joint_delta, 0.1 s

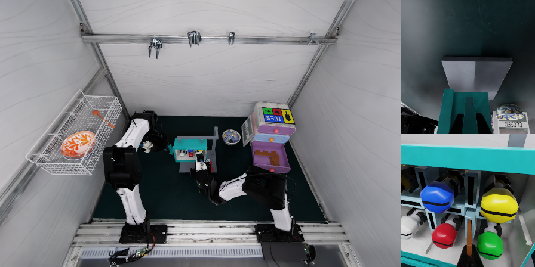R joints 65 118 53 55 51 7, 324 68 130, 97 22 -11, 22 -98 1, 3. L joints -2 111 97 -76 24 -92, 364 226 145, -1 -42 -91, 100 0 -1, 10. Camera -125 64 865, 64 -2 -76, -1 -100 1

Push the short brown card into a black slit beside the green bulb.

R495497503512504509497 L500500500500500500490
